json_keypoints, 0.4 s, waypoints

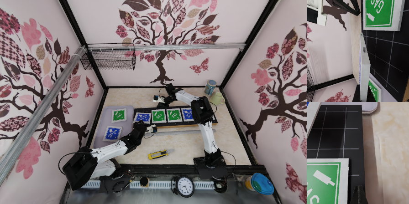R 443 -19 62, 4 70 -71, 100 -5 0, 0. L 283 118 126, 90 -15 -41, -40 6 -91, 5. Camera -148 54 902, 61 -4 -79, -10 -99 -3
{"right": {"points": [439.1, -103.3, 148.0, 433.4, -18.8, 62.4, 453.4, -19.8, 62.5]}, "left": {"points": [175.4, 136.0, 174.7, 278.3, 118.7, 114.1, 288.5, 117.1, 137.2]}}

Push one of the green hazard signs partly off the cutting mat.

{"right": {"points": [439.1, -103.3, 148.1, 433.5, -18.8, 62.5, 453.5, -19.8, 62.6]}, "left": {"points": [169.5, 151.4, 206.4, 270.9, 176.3, 146.4, 279.2, 178.3, 164.6]}}
